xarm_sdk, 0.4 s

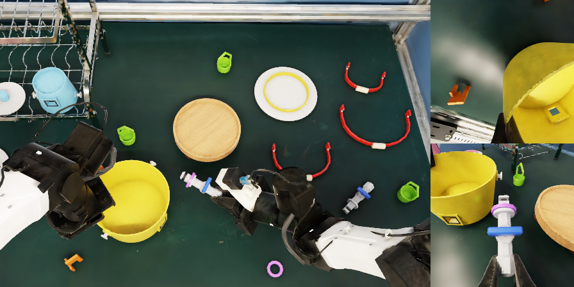R 256 -51 73, 40 80 -45, 89 -46 -1, 19. L 206 189 103, 1 -6 -100, 54 -84 5, 3. Camera -4 4 866, 43 -6 -90, -3 -100 5
right.set_servo_cartesian([256.5, -51.5, 72.5, -178.8, -63.2, 61.8])
right.set_gripper_position(166)
left.set_servo_cartesian([206.3, 189.1, 102.6, 176.9, 1.7, 32.9])
left.set_gripper_position(27)

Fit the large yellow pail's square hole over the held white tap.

right.set_servo_cartesian([213.1, -37.9, 33.3, -178.6, -55.6, 66.5])
right.set_gripper_position(53)
left.set_servo_cartesian([211.7, 193.7, 95.3, 173.3, 0.0, 39.6])
left.set_gripper_position(0)
